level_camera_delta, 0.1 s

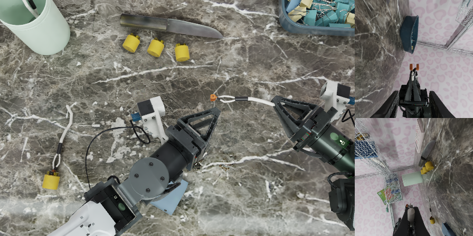R 207 637 133, -71 18 68, 0 97 -25, 5. L 78 621 98, 70 19 69, 1 -97 25, 43. Camera 768, 2 99 16, 100 -2 0

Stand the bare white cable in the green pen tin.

R500500500500500500495 L504503509500500500501
